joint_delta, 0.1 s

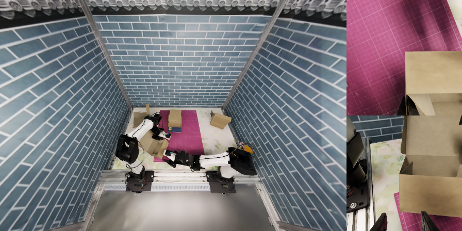R joints 78 88 36 28 4 1, 105 115 128, 26 88 -40, 96 -28 1, 41. L joints -20 96 76 -71 22 95, 259 150 118, -14 -35 -93, -92 40 -1, 2. Camera -123 62 884, 64 -1 -76, 0 -100 1

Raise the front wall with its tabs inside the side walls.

R506485474491524512499 L452553590442433534499
